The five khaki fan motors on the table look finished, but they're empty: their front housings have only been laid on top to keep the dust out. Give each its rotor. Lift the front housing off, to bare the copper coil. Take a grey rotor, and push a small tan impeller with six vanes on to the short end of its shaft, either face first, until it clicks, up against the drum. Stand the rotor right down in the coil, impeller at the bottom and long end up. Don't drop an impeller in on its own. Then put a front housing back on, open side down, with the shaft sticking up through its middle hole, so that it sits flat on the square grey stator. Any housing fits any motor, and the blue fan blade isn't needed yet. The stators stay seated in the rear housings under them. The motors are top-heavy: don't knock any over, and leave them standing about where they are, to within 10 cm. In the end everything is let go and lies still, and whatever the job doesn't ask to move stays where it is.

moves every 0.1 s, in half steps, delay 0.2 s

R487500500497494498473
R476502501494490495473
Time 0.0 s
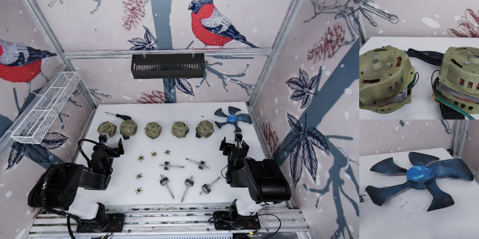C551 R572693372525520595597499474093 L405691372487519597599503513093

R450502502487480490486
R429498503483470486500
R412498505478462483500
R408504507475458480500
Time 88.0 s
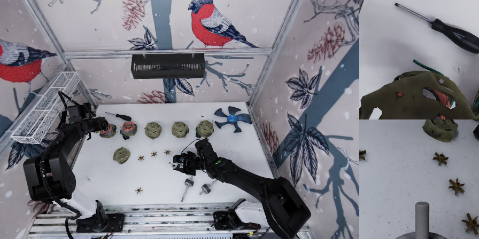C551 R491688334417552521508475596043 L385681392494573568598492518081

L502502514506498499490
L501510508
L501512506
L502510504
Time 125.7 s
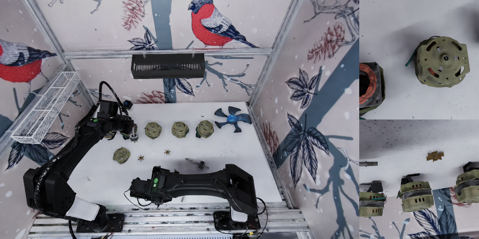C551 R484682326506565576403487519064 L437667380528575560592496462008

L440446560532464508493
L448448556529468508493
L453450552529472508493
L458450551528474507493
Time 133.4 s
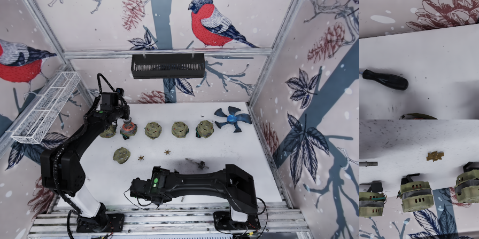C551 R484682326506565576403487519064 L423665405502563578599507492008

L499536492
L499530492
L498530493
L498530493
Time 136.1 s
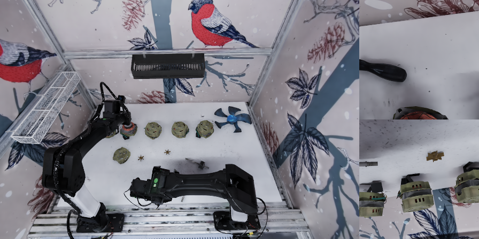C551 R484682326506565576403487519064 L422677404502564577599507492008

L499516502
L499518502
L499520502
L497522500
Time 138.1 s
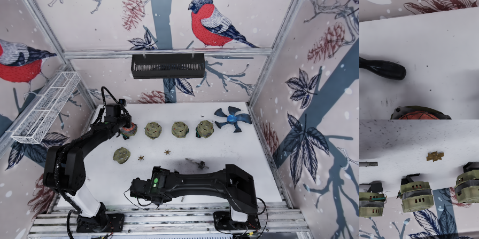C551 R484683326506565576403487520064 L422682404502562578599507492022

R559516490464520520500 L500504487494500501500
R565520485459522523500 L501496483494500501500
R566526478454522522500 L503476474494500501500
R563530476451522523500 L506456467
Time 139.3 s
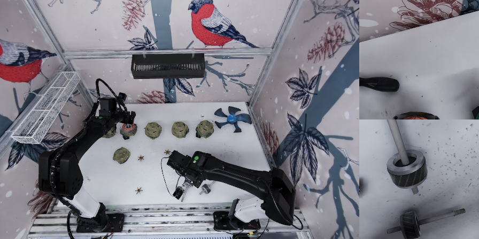C551 R512692322500596528422482561064 L426670404514562578596511475091

R547522463449512529500 L545530498483560512500
R547522460449512529500 L545524495484560510500
R542520459452508528500 L544524489484562510500
R538516459453506527500 L542528482483562509500
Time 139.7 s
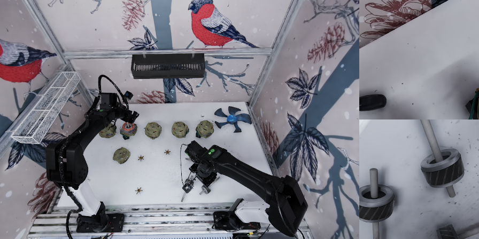C551 R523696320490599506434489574064 L431672408529567569585514450091

R524510463463502524500 L541532474483562509500
R514506466468500521500 L541534464481560508500
R501504470478496515500 L542532457481560508500
R495502473481494511500 L543530452481562508500
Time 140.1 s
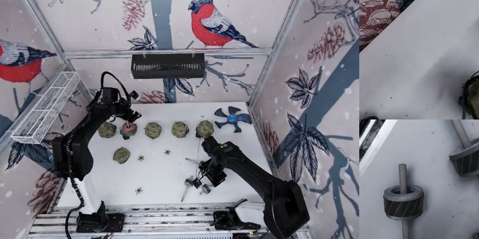C551 R531699318480598491442496581064 L436674409542571557567517428091

R495500478487496507500 L542530447481562508500
R496500482488498506500 L544532441478562508500
R498500483488498506500 L543532432477560507500
R498500483489498504500 L537532430477556507500
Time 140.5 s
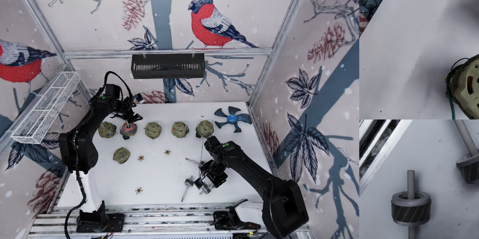C551 R531699316477596486441497580064 L440675408551575542544519412091

R498502486490500503500 L535528430476546504500
R497500490493500502500 L531524435478540503500
R498500493 L527520440479534501500
L526520444480530500500
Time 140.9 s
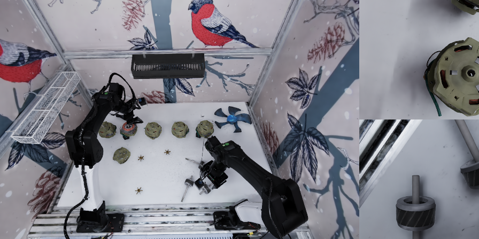C551 R530699314475595483440499580064 L444678404554579527521518404091

L525520446480528500500
L522516453481522498500
L522516456481520498500
L522514456480520497500
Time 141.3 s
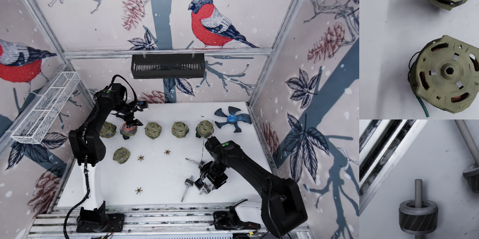C551 R530699314475595481440500580064 L445679400555582518508516402091

L521514461480516497500
L520514462481512495500
L517512462481508495500
L514510466481506495500
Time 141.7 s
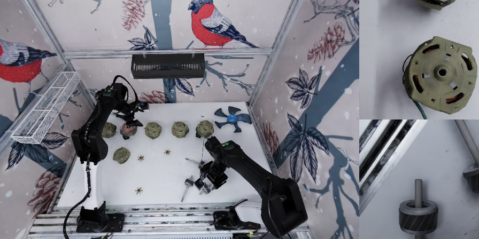C551 R530699314475595481440500580064 L446679399555582514501516401091

L514510466481504495500
L515510468484504495500
L513510474485502496500
L509510479487502497500
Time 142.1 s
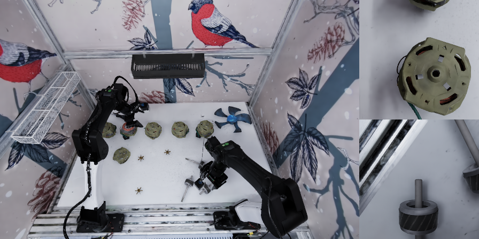C551 R530699314475595481440500580064 L447680398556582511499514401091

L504510485490500500500
L501508493493500499500
hold
hold
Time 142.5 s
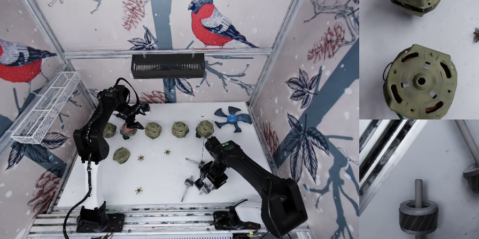C551 R530699314475595481440500580064 L448681395557582506498508400091

L499496504
L499494504
L499494504
L499496504
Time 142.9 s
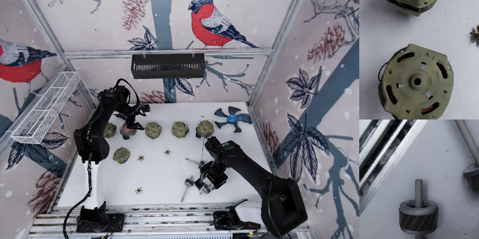C551 R530699314475595481440500580064 L448681394557582504498506400091

L498496503
hold
hold
hold
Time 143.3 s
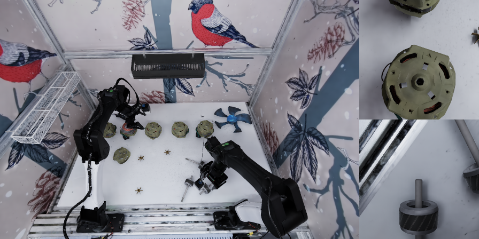C551 R530699314475595481440500580064 L449681395557582505498508400091

R503526502 L520514500501500498500
R506550502 L541528499
R503564502 L548538500502500497500
R495560509506498502500 L549528503505500497500
R490548515510496503500 L538510510511498496500
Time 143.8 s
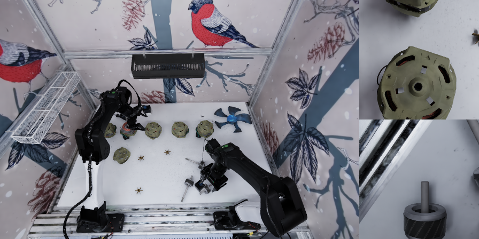C551 R531704312475595479441503581064 L451685394557582503497505400091

R489536517510496503500 L524494514514494496500
R489528517508498503500 L514492514511494496500
R487524513506498502500 L509486512511494496500
R488522509506498502500 L504482511511496496500
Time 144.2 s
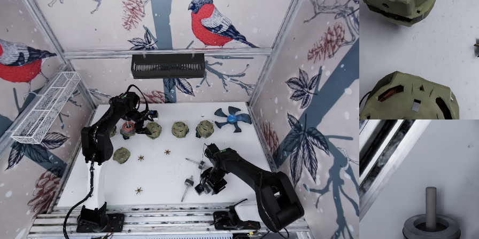C551 R531712312475595479441502581064 L458693393558582501495504400091

R489520504 L503486505510496497500
R492514507 L502480504510496497500
R492514507 L502480504508496496500
R491514505 L499478507510496497500
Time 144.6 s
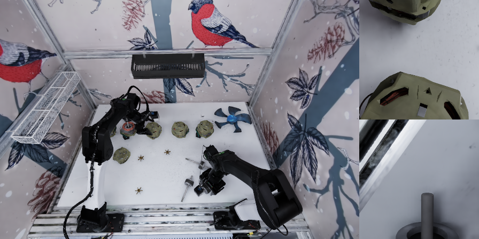C551 R531715312475595480440501580064 L458695394558581502496506400091

R492514501 L501476506510496497500
R493510502 L500474503507496498500
R495506503 L499472502507496498500
R495504503 L498468503507496498500
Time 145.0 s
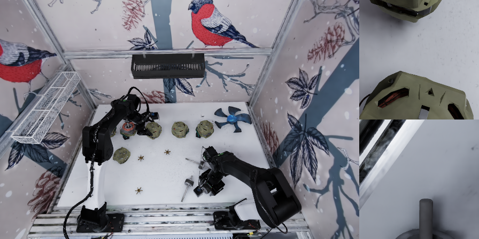C551 R530717312475595481440500580064 L458697395558581503496506400091

R495504503 L500470503507496498500
R496502502 L500470503507498498500
R496502502 L500470503507498498500
L499472502507498498500
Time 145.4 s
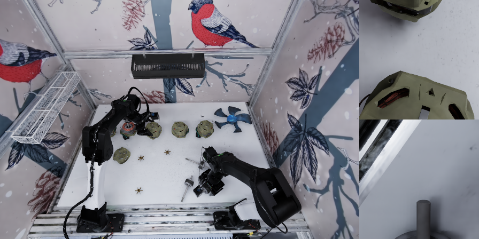C551 R530717312475595481440500580064 L458697395558581503497506400091

L500478500506498499500
L500488500
hold
L500508500
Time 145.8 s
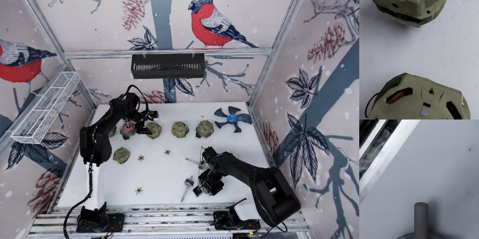C551 R529717312475595481440500580064 L458693395559581506498509400091

L500510500
L500510500
L498508499
L498508499
L498508499
L500506500
L500506500
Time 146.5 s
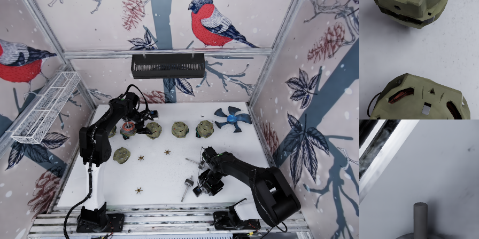C551 R529717312475595482440500580064 L458693395559581507498510400091

L500506500
L497506500
L497506500
L499506502
L500506500
L500506500
L499506502
L499506502
L500506500
L499510502
L498516503
L498520503
L498522503
L498522503
L498520506
L498520506
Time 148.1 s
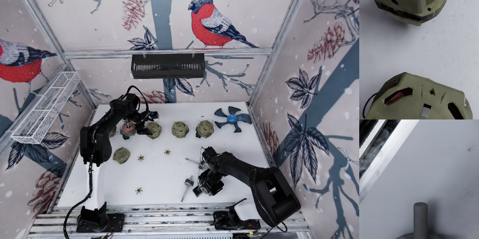C551 R529717312475595482440500580064 L458695395559581506498509400092

L499514504
L498510503
L499504502
L499504502
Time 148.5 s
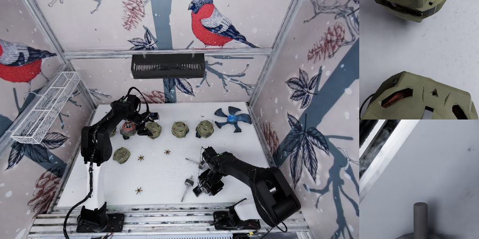C551 R529717312475595482440500580064 L458697395559581506498509400092

L497504500
L497504500
hold
hold
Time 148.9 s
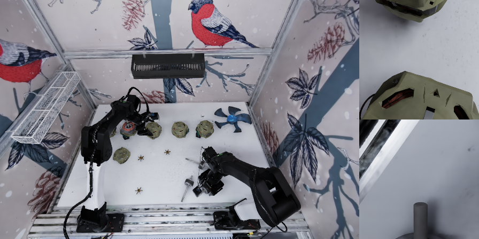C551 R529717312475595482440500580064 L458698396559581506498509400092

hold
R500500500500500500460 L499500502500500500477
R500500500500500500460 L499500502500500500477
R500500500500500500460 L499500502500500500488
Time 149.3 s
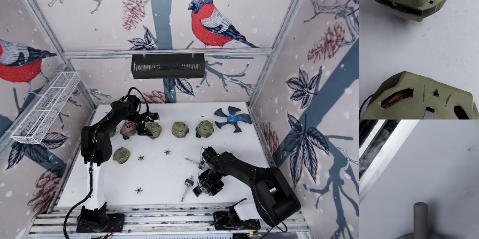C551 R529717312475595482440500580054 L458698396559581506498509400087

R500500500500500500460 L499500502500500500489
R500500500500500500460 L499500502500500500489
R500500500500500500460 L499500502500500500489
R500494500 L499496502
